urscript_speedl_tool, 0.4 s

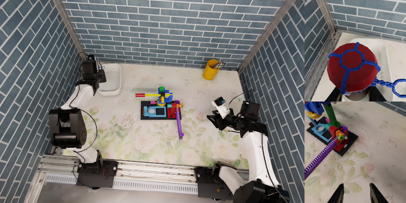R 323 728 353, -45 67 59, 79 0 61, 40. L -298 723 608, -14 60 79, 98 -1 18, 39. Camera 911, 2 86 51, 100 -2 0

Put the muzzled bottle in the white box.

speedl(in_tool([0.000, 0.000, 0.000, 0.00, 0.00, 0.00]), a=5) # right
rq_move(145) # right
speedl(in_tool([-0.014, 0.023, 0.108, -0.03, 0.05, 0.05]), a=5) # left
rq_move(175) # left
